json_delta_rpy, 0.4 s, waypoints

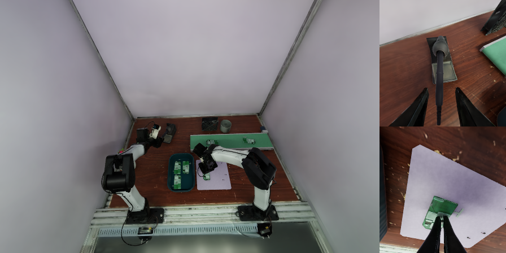R 240 -55 26, 1 0 -100, 38 -92 0, 3. L 457 267 101, 69 -34 -64, -44 -90 0, 47. Camera -106 35 898, 64 1 -77, -2 -100 -3

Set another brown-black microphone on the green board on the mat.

{"right": {"position": {"x": -1.4, "y": -0.3, "z": -1.3}, "rotation": {"roll": 0.0, "pitch": 0.0, "yaw": -0.4}, "grip": 0.00}, "left": {"position": {"x": 0.4, "y": 0.1, "z": 0.2}, "rotation": {"roll": 0.4, "pitch": 0.0, "yaw": 0.1}, "grip": 0.55}}
